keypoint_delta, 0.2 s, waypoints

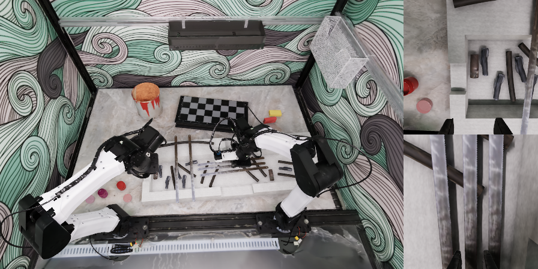R 144 875 429, -26 97 -1, -11 -2 99, 18. L -191 762 356, -2 96 28, 100 0 8, 36. Camera 918, 1 83 55, 100 -1 0

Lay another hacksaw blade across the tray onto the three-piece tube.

R499500500499499505500500496 L500500500504500500495500500
